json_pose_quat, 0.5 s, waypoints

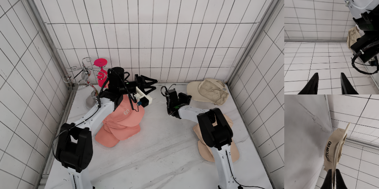R 547 -237 95, 64 -72 -27, 32 -7 94, 6. L 442 3 326, 24 -96 -11, -8 9 -99, 35. Camera -96 61 903, 64 0 -77, -1 -100 0
{"right": {"position": [0.547, -0.237, 0.095], "rotation": [0.583, 0.713, 0.355, 0.158], "gripper": 0.006}, "left": {"position": [0.442, 0.003, 0.326], "rotation": [0.062, -0.112, 0.735, -0.666], "gripper": 0.035}}

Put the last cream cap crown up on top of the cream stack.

{"right": {"position": [0.549, -0.237, 0.105], "rotation": [0.581, 0.715, 0.353, 0.164], "gripper": 0.000}, "left": {"gripper": 0.036}}
